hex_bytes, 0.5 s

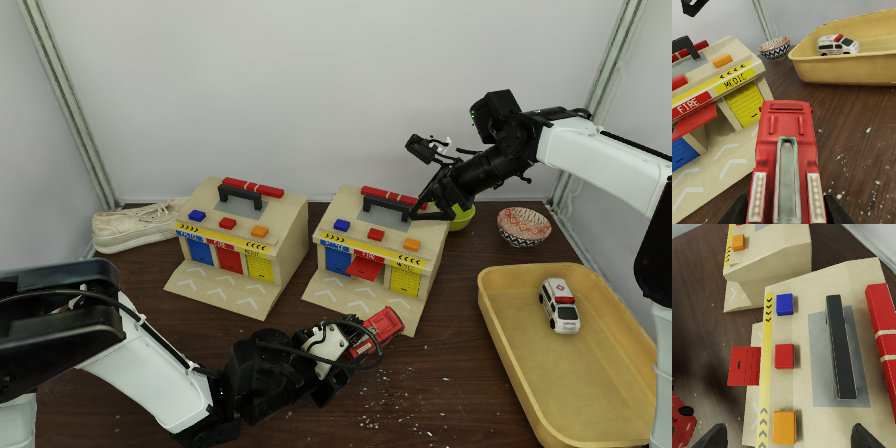R 152 452 618, -70 68 19, 39 15 91, 68. L 27 570 407, 74 23 63, 56 30 -77, 41. Camera 669, 0 63 78, 100 0 0

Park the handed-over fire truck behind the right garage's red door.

7FA88D83A7BC8357BA387748781873AA5632501FFF
